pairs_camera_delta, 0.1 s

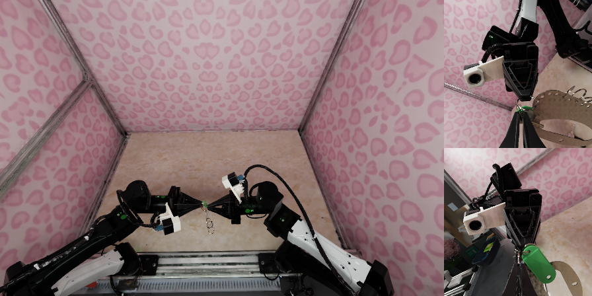R -34 193 605, -100 5 0, -1 -29 96, 1. L -79 184 610, 100 1 3, -2 94 34, 5. Camera 885, -1 -64 -77

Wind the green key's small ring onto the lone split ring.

R: position x=+0 y=-6 z=-2 rotation rx=+1.5 ry=-0.1 rz=+1.4 grip=-1 | L: position x=-1 y=-7 z=-12 rotation rx=+3.0 ry=+1.5 rz=-0.6 grip=-1
